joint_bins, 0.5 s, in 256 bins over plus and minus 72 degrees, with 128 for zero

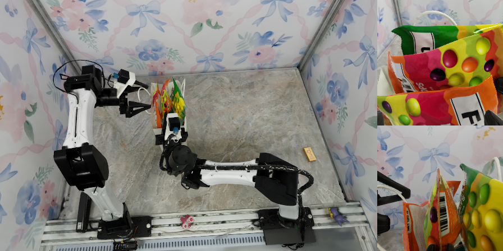R joints 70 112 74 54 62 -4, 308 112 305, 98 12 12, 14 -97 -17, 12. L joints 6 109 110 -84 75 82, 379 184 324, 13 -96 -26, -99 -14 1, 83. Camera -103 46 970, 49 0 -87, -5 -100 -2

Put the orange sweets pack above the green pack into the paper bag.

128 128 128 128 128 128 24 128 128 128 128 128 128 222
